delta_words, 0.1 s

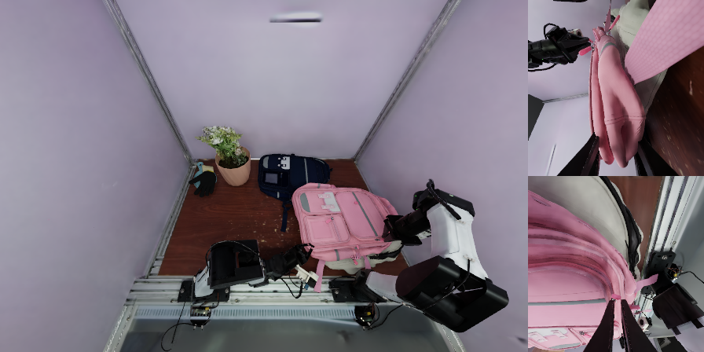R 468 621 205, -9 99 -5, -2 -5 -100, 7. L 183 690 193, 86 6 50, -14 98 13, 32. Camera 790, -1 77 64, 100 1 0

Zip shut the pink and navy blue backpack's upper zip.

R right 1 away 3 tipaway 1 tipright 1 close 7 L left 1 down 22 near 2 tipnear 1 tipleft 5 close 32
